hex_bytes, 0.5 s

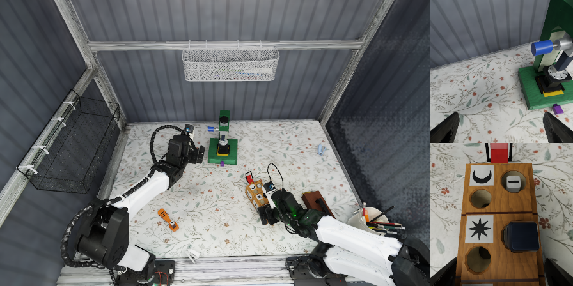R 210 831 344, -26 77 58, 91 0 42, 92. L -112 682 548, 12 48 87, 97 13 -21, 92. Camera 880, -1 77 63, 100 1 0

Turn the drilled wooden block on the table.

80480580E8008008000B1800800800800800800000
